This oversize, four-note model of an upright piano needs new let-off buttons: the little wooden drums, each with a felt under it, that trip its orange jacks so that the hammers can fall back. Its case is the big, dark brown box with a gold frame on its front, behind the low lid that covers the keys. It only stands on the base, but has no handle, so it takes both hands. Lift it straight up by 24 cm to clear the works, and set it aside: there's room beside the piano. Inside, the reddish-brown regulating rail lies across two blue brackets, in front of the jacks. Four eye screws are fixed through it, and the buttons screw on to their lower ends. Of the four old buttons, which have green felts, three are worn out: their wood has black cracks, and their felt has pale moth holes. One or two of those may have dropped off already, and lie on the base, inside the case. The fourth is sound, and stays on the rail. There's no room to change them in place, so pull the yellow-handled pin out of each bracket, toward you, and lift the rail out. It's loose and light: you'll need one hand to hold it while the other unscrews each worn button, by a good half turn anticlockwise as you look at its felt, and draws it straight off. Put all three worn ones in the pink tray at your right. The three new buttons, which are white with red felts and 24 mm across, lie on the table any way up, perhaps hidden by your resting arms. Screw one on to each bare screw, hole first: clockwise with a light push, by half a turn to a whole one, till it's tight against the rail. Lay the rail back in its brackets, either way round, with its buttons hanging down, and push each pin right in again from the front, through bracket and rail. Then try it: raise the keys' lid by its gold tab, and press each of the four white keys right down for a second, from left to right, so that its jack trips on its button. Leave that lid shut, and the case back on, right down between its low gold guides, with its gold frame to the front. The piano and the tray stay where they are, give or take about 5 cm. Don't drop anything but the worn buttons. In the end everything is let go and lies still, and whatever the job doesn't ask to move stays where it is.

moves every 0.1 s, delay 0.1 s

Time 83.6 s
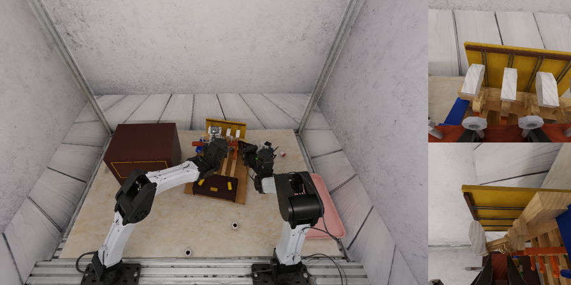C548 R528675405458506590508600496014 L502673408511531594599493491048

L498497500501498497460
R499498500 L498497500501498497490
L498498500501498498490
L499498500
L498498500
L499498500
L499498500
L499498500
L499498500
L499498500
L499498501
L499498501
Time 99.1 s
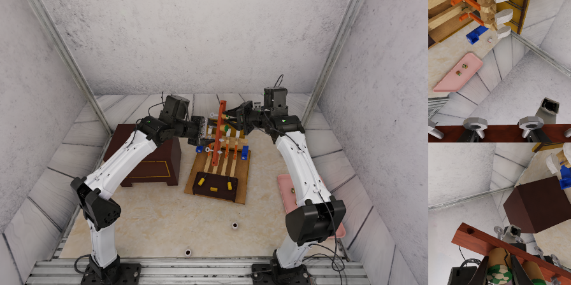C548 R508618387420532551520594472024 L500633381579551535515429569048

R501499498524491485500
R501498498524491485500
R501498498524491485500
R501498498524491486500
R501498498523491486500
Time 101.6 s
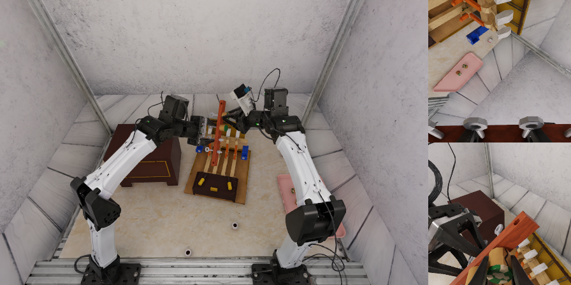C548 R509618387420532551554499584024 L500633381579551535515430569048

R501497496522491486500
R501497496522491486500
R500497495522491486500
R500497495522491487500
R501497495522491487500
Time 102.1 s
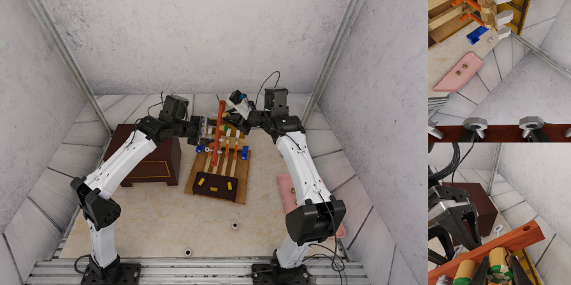C548 R509618387420532551542467585024 L500633381579551535515430569048

R501497496522491486500
R501497495522491486500
R500497495522491486500
R501497495522491487500
R501497495521491487500
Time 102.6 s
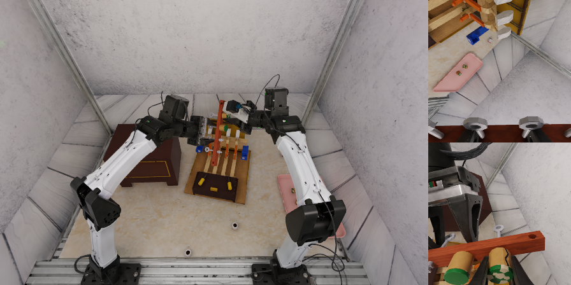C548 R509618387420531551524439575024 L500633381579551535515430569048

R501498495521491487500
R500498495521491486500
R500498494521491486500
R500498494521491486500
R501498495521491486500
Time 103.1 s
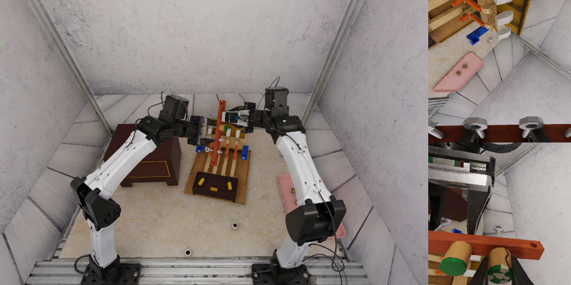C548 R509618387420531551505418557024 L500633381579551535515430569048

R501498495521491486500
R501498495521491487500
R501498494521491487500
R501498494521491487500
R501498494521491486500
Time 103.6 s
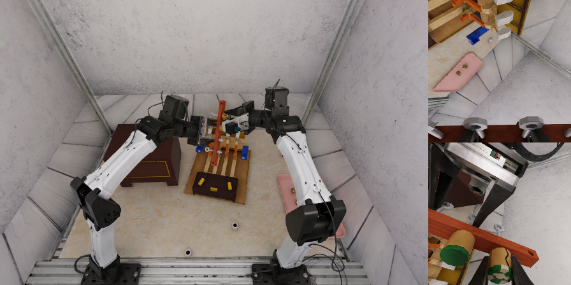C548 R509617387420531551484407532024 L500633381579551535515430569048

R501498494521491486500
R500498494521491486500
R505497491513494491500
R510495489506497495500
R509495489
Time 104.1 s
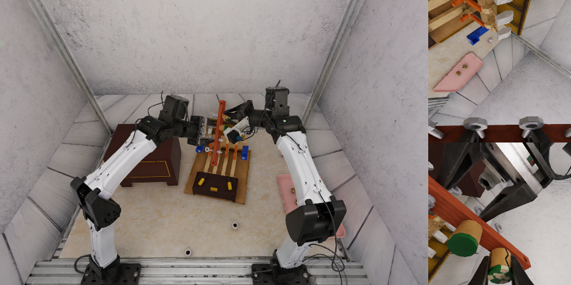C548 R509617387420531551469405509024 L500633381579551534515430569048

R512494487498500500500
R513494487497501500500 L497501502
R514494488496502501500 L496501503
R514493488496502501500 L495502503
R514493488495502501500 L495502504500497501490
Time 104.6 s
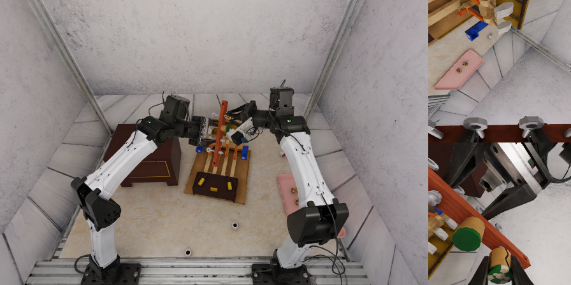C548 R512616385419531550469405508024 L501632380580550533516429568048

R514493488495502501500 L495503503499498502490
R513491487496502501500 L496503502
R508491486497501501500 L496501502
R502489485 L497501502
R500488485 L498500502
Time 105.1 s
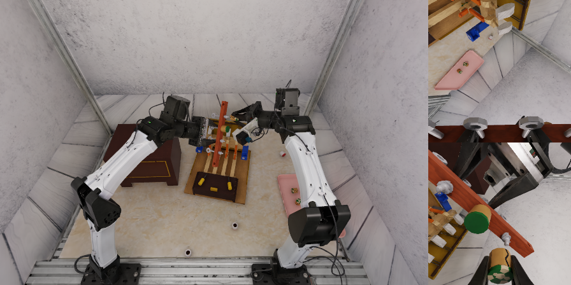C548 R516617385421533551469406513024 L501633380580551533517429569048

R500488486 L498500502
R500488487 L499501502
R500488487 L499503502
R500489488 L500503501
R500492491 L500502502
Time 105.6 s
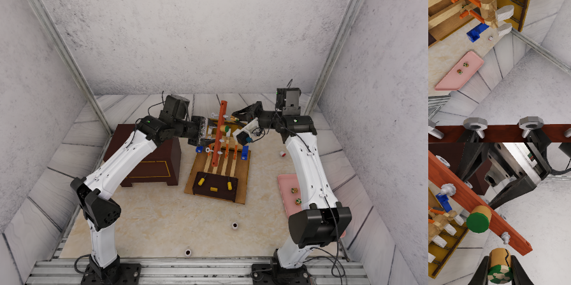C548 R516615383421533551469406513024 L500633380579551534516429569048

R500497495 L500502502
L500502501
R500503502 L501502501
R500502502 L501502501
R500502503 L501502501
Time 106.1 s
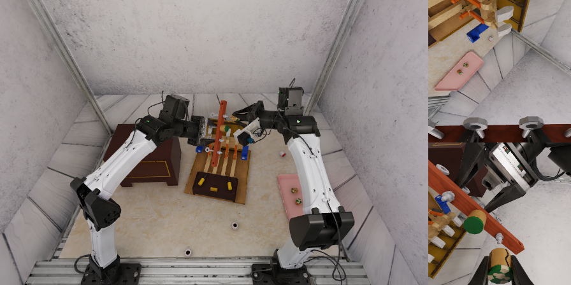C548 R516614381420532551470405513024 L500632380579551534516429569048

R500502503 L501502501
R500502503 L501502501
R500502503 L501502501
R500503503 L501502501
R500502502
R500502502
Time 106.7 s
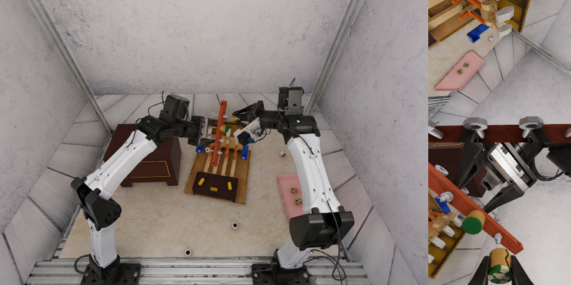C548 R516614381420532550470405513024 L500633380579551534516430569048

R500502501
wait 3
R514500495496502502500
R528499490492504504500
R539499484488506506500
R527498482490503505500
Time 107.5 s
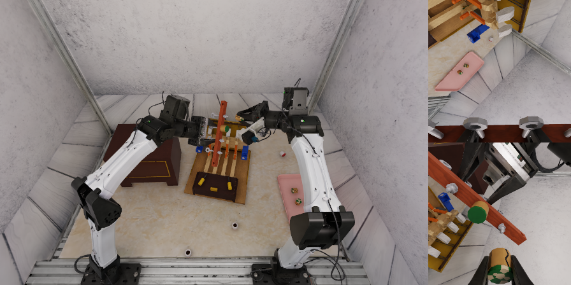C548 R525615382422533553474406520024 L500633380579551534516430569048

R521504483491504503500
R521511487492507500500
R526518490492510499500
R530528495490513497500
R530535499490514494500
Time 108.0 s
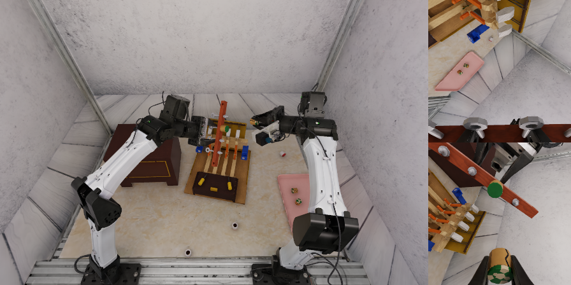C548 R536620379427537557479408532024 L500633380579551534516430569048

R529538502490515493500
R531539500490515492500
R532537499492516491500
R533535498493516490500
R523523497496511492500
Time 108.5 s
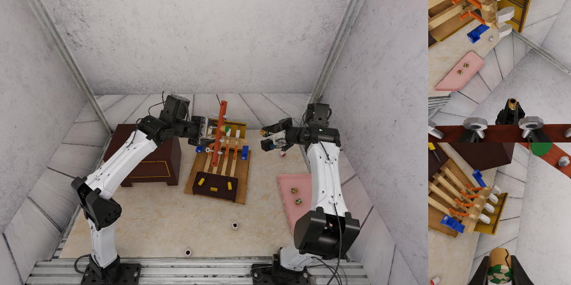C548 R547635380440550563480415549024 L500633380579551534516430569048

R524523496495511492500
R526526495494512492500
R530534492492514491500
R524526493494511492500
R524525491494511492500
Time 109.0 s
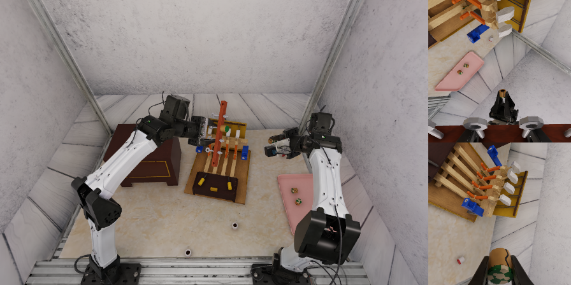C548 R556647379453559565482421559024 L500633380579551534516430569048

R526526489494511491500
R530533486492513491500
R524526488494511492500
R524526487494511492500
R525527485494511491500
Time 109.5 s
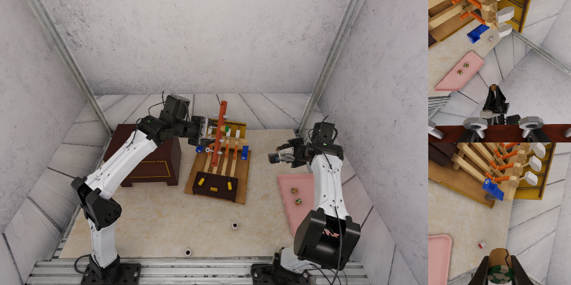C548 R565657376465568564485428568024 L500633380579551534516430569048

R529531481492512491500
R523525484493510492500
R523525483493510492500
R523527480492510491500
R527532475491512490500
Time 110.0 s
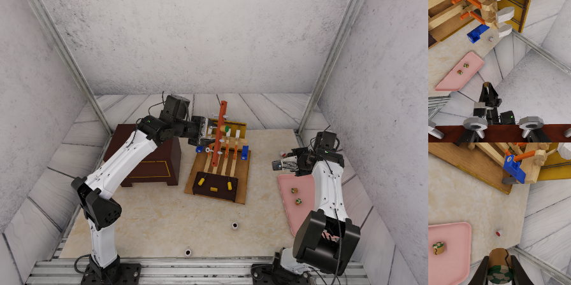C548 R573668370477576561489436576024 L500633380579551534516430569048

R522525479492510492500
R521525478492509492500
R522525476492510491500
R524531471490511491500
R519524475491509492500
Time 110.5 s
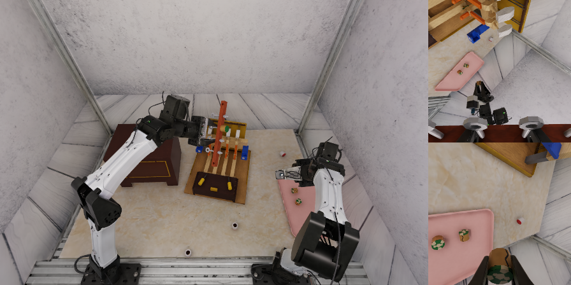C548 R581679362490583554495445584024 L500633380579551534516430569048

R519523474491509492500
R519525471491509491500
R521530465489511491500
R517523471490509492500
R516522471490508492500
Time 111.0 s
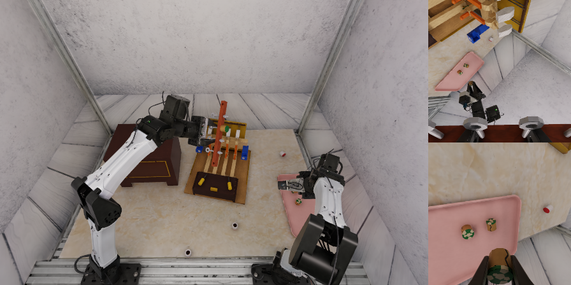C548 R587689352501590545502455590024 L500633380579551534516430569048

R516523469490508492500
R517529461488510492500
R513523467489508493500
R512525471490507493500
R510528473490506494500
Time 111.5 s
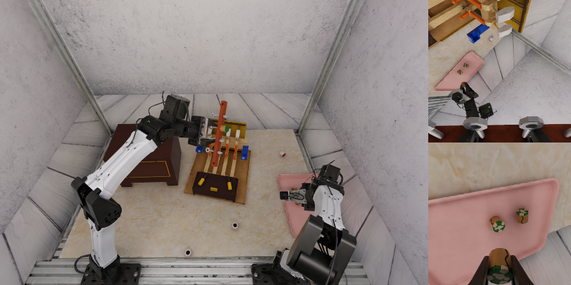C548 R592698343510593534509465593024 L500633380579551534516430569048

R510532471490506495500
R508526475491505495500
R506524483493503496500
R504523488493501497500
R503524489494501498500
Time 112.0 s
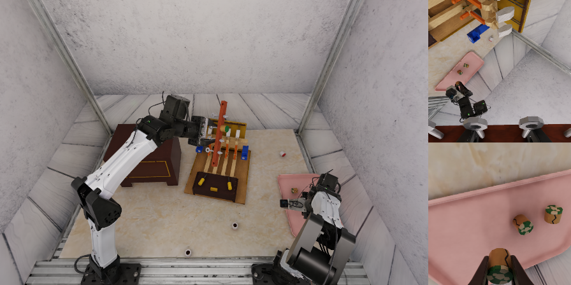C548 R594708337514595527513471595024 L500633380579551533516430569048

R502521489494501499500
R502517490495501499500
R502515490495501499500
R501515490495500499500
R499515488494500499500
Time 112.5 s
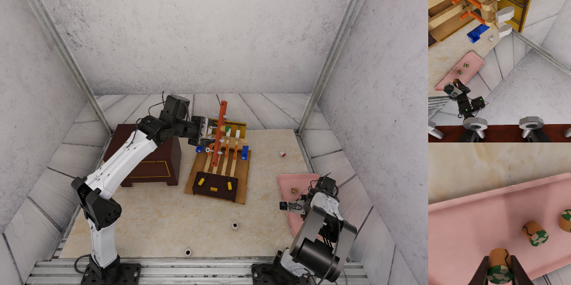C548 R595713336514596525514473595024 L500633380579551534516430569048

R499515488494500499500
R499513489494500499500
R499510489495500499500
R498507489495500499500
R498506489495500499500
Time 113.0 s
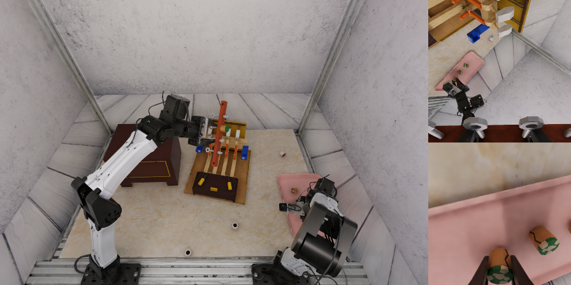C548 R595716336514596524514474596024 L500633380579551534516430569048

R498506489495500499500
R497506489495500499500
R497505490496500500500
R498503493497500500500
R499501496
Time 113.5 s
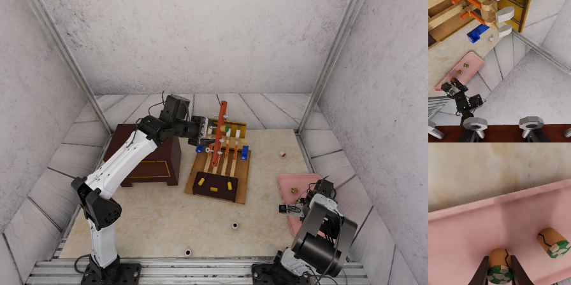C548 R595717334515597522514476596024 L500633380579551534516430569048

R499500497
R499500498
R499500498
R499500498
R499500498
R499500498
R499500498
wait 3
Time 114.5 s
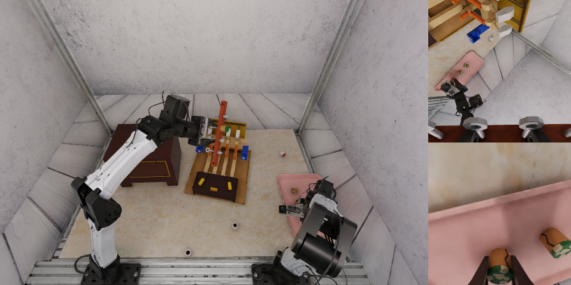C548 R595717334515597520515477596024 L500633380579551534516430569048

hold
hold
R500500501500499500515
R500500501500499500515
R500500501500500500510
R501500502
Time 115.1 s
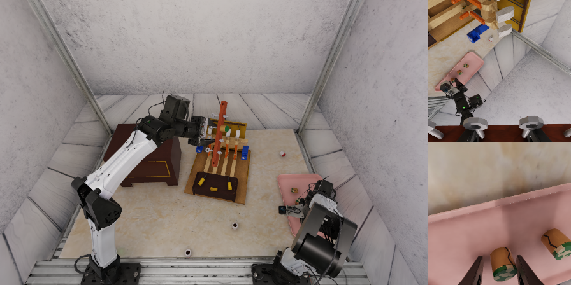C548 R594717333515597520514478597038 L500633380579551534516430569048

R501500502
R501500502
R501482502
R501465502499500501500
R502448503
R502439504499500501500
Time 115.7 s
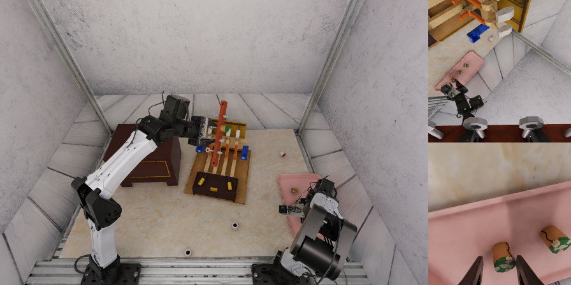C548 R595710334514597519514479597038 L500633380579551534516430569048

R498459498500517505500
R494481492500533510500
R493497490502547513500
R497498495505554513500
R500496499507558512500
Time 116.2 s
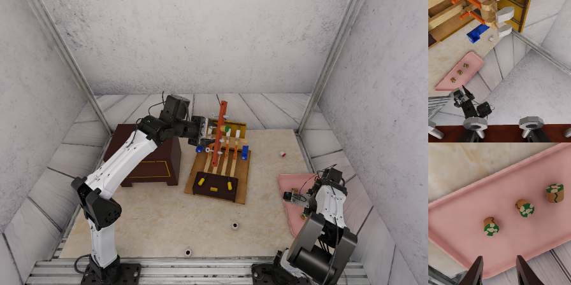C548 R595700333513598518547478586038 L500633380579551534516430569048

R501496501508560511500
R503495518511545511500
R506494534513529510500
R508493548515517509500
R508491558518510509500
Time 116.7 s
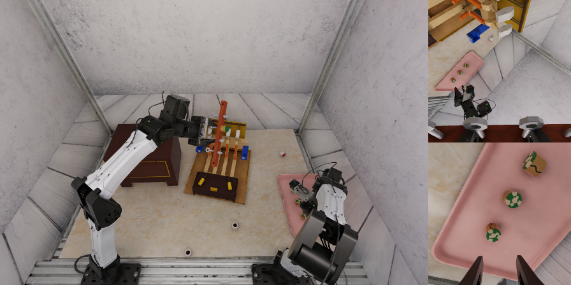C548 R595701337510598518584482551038 L500633380579551534516430569048

R507489561520506508500
R504489562520504509500
R503489563520502509500
R502489565520501509500
R502488565521501510500
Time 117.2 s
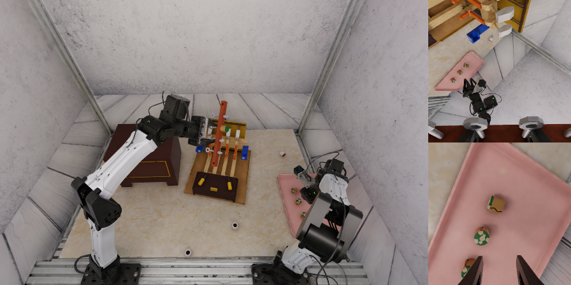C548 R599702354503594534589482542038 L500633380579551534516430569048

R501488565521500510506
R501487565521500511506
R500487565521499511500
R498487565521499511500
R497487565521498512500
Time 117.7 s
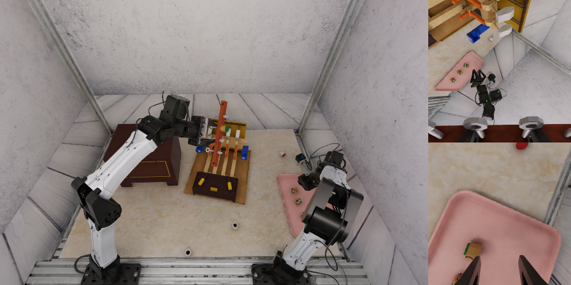C548 R601702373494586550591485538043 L500633380579551534516430569048

R496487563520497512500
R495487563521496513500
R493487563521496513500
R492487558520495513500
R490488559520494514505
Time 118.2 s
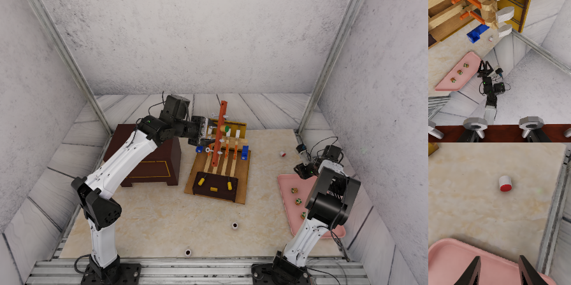C548 R601704392482575564592491537043 L500633380579551534516430569048

R489488559520493515505
R490488552519493513500
R487490548518492513500
R486490543517491512500
R487490542517491512500
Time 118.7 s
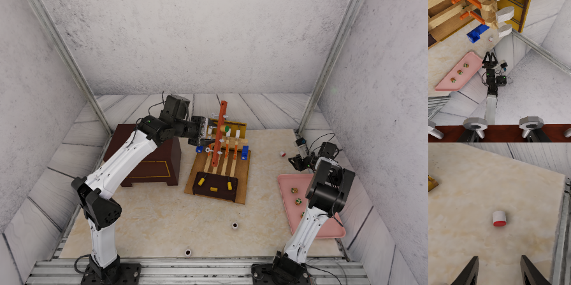C548 R599706407469560573591498541048 L500633380579551534516430569048

R488490533514493510500
R489494524512494507500
R491496518510495505500
R493498516509495503500
R494500514507496503500
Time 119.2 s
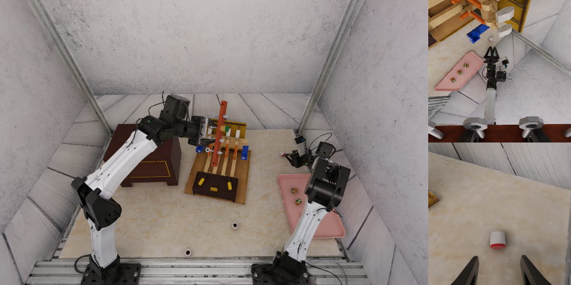C548 R597708414461551577590501544048 L500633380579551534516430569048

R494500514507496503500
R494499514507496502500
R494499514507496502500
R494499514507496502500
R494496513507496502500
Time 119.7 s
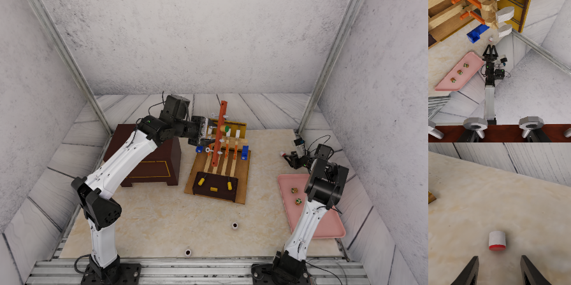C548 R597712415460549577589502545048 L500633380579551534516430569048

R495493512506497501500
R495491511506497501500
R495491511506497501500
R495491510506497501500
R495491510505497501500
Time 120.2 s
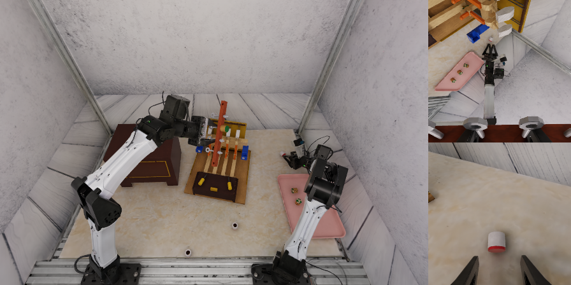C548 R597712416459548578589502546048 L500633380579551534516430569048

R495493508504497501500
R497496505503498501500
R498500501
hold
R501502499
